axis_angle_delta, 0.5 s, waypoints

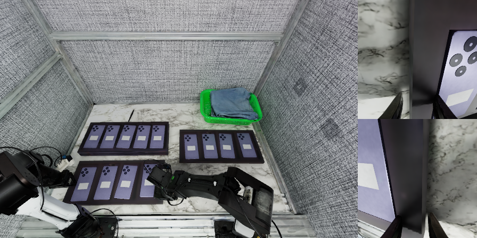R 135 29 23, 4 34 -94, 2 -94 -34, 33. L 168 477 24, -1 -26 -97, 7 -96 26, 42. Camera -47 -58 800, 64 2 -77, 3 -100 0

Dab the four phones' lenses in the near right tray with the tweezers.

right position: -0.3 -0.7 1.3; rotation: -0.75 0.31 0.58 3.5; gripper: 3.9
left position: 0.9 0.2 1.0; rotation: 0.41 -0.91 -0.05 3.8; gripper: 3.8
